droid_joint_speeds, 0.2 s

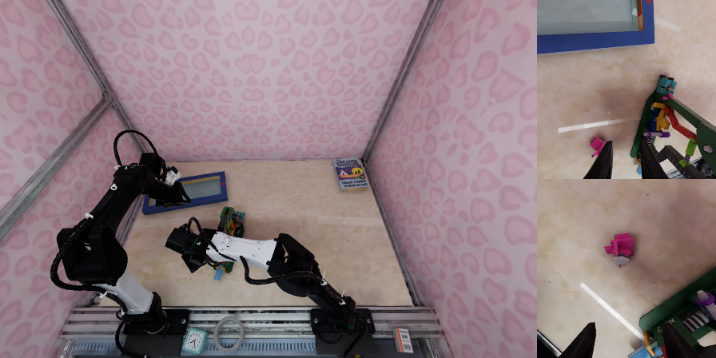R joints 72 126 107 -48 10 29, 191 178 92, 28 30 -91, 66 -75 -5, 60. L joints 2 98 88 -65 22 -8, 368 251 179, 23 -38 -90, 7 -91 40, 26. Camera -114 -80 884, 64 1 -77, 0 -100 -2

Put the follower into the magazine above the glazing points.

[-0.02, 0.19, 0.05, 0.17, 0.01, -0.14, 0.36, 0.00, 0.00, 0.00, 0.00, 0.00, 0.00, 0.74]
